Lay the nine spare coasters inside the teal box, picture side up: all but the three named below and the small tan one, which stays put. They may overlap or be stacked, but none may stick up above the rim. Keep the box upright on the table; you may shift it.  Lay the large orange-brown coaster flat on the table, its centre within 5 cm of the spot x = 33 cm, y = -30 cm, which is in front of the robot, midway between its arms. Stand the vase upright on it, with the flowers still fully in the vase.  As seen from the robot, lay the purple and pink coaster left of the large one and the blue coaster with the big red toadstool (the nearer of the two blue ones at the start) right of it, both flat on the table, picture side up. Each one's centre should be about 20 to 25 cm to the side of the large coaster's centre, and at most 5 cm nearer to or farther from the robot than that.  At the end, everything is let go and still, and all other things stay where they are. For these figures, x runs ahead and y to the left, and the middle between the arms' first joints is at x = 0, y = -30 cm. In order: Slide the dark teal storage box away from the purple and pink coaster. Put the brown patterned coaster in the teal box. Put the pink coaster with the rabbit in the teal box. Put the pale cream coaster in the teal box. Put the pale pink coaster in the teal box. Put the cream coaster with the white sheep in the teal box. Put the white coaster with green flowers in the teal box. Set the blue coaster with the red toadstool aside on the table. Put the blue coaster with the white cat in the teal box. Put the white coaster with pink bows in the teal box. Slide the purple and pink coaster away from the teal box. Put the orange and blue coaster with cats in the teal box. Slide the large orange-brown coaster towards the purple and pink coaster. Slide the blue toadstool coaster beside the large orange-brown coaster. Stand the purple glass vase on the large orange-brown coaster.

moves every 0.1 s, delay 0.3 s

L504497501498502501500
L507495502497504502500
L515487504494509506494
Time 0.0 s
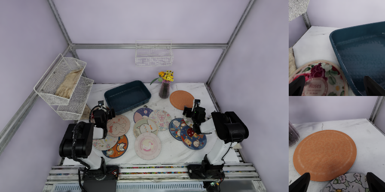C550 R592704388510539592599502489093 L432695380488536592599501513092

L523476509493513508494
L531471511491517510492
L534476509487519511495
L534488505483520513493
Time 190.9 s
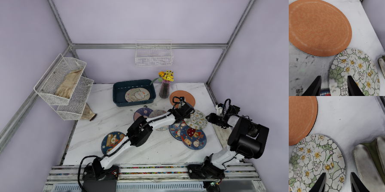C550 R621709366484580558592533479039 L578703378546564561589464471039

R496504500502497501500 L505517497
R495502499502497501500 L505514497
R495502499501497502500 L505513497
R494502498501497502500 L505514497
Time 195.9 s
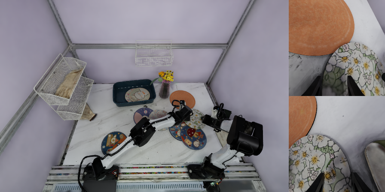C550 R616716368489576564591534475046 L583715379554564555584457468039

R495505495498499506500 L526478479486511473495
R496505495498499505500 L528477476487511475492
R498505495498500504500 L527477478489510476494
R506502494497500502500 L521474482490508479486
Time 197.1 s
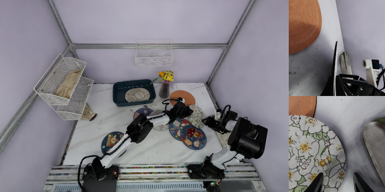C550 R615712358476577558584547472046 L592703376586538535546413481002

R530483526502500485500 L483468491498502498499
R532482529505501485500 L470464492499500497499
R528484522505501485500 L469464493500500496499
R527485518505502486500 L468459499502499494499
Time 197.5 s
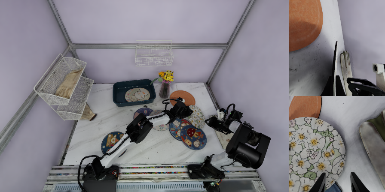C550 R617706358477579557585544473039 L591702375585540533548414483002

R526484517506501486500 L468461503502499493499
R525484517506501487500 L468465501502499494499
R525484516506501487500 L474467500502500494499
R525484516507501487500 L482468498503501494499
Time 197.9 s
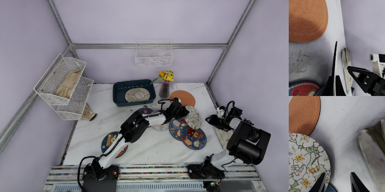C550 R617706359478579557586543473039 L581698373584543534550414486002

R525484516507501487500 L486470497503502494499
R522485515507502488500 L488473496502502495499
R517489511505501491500 L488475497502502495499
R511493506503501494500 L489475498502501495499
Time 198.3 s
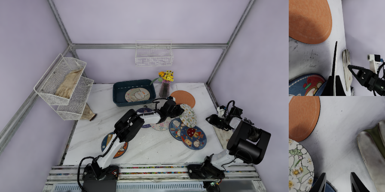C550 R619705361480580557588541474039 L572695374583542537549414488002

R506495503502501497500 L489475498503502495499
R502497501 L489475497503502495499
R500498500 L489475497503502495499
L492476497503502495499
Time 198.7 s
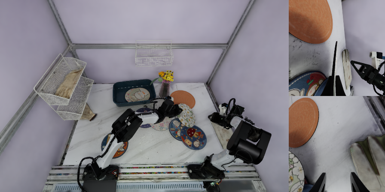C550 R623703364487579560590534475039 L569694374583542537549414488002

L495477498503502495499
L497478497503502495499
L498479497502502496499
L497480497502502496499
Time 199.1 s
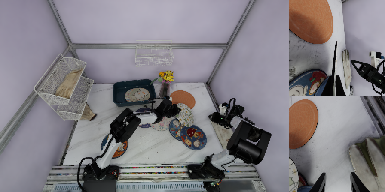C550 R623703364488579561591534475039 L567693374583542538549414488002

L499480498502502496499
R499501499 L499487499502502497499
R499501499 L500496499
R499501499 L500504499
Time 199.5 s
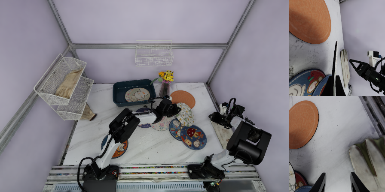C550 R624702364488578561591534475039 L566688373584539538546412487002

R498501499 L500507499
R498501499 L500505500
R498501499 L500505500
R498501499 L500505500
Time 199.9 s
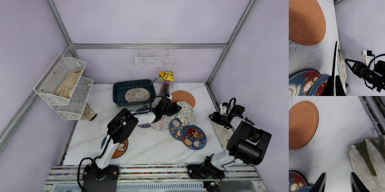C550 R624702364488578561591534475039 L566686373585536537544412485002

R499501499 L500505500
R498501499 L500505500
R498501499 L500505500
R499501499 L500505500
L492502502499499501499
L484500503499498501499
L471496507499497501499
L462485510500496500499
L461472511502496497499
L462466512504496496499
L463470510503497497499
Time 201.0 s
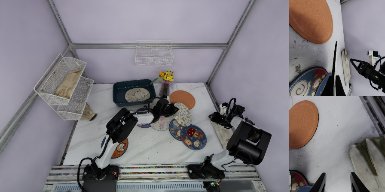C550 R623702364487578561590534474039 L559691375583542538549413490002

L462475510503497497499
L474481507502498498499
L474482508502498498499
L472482509502498498499
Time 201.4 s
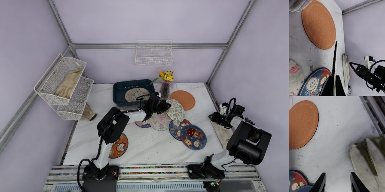C550 R623702364487578561590534474039 L545685379581540544548413491002

L465482510502498498499
L472483509
L473483510502498499499
L472485510501499499499
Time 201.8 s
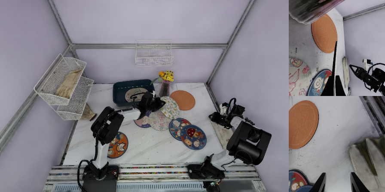C550 R623702364487578561590534474039 L535682383579539547547412493002

L466487512500498500499
L473489509
L473489511500498500499
L474490511500499499499
